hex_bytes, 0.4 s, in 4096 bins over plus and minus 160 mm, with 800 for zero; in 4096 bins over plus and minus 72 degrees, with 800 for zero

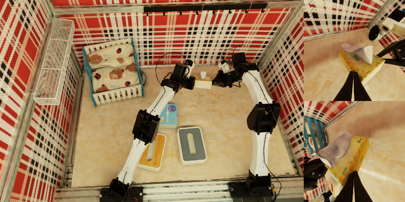R 338 978 697, -57 79 24, 81 59 -3, 0. L 232 977 712, 68 55 48, 72 -41 -55, 0. Camera 1107, 0 86 51, 100 0 0

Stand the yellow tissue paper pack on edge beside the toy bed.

7FB8287F3800800800FFF8047D97DF800800800FFF
